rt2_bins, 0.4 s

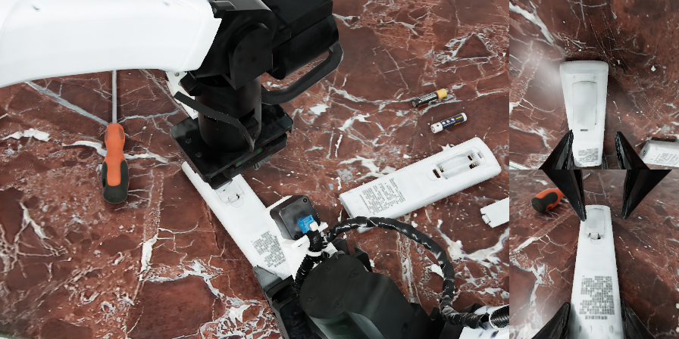R 169 20 19, 58 60 -55, 71 -70 -2, 49. L 246 86 58, 2 -1 -100, 72 -70 2, 41. Camera -107 -4 700, 49 10 -87, 19 -98 0

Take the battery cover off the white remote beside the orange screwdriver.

0 128 128 128 128 128 128 235 128 128 128 128 128 128 144
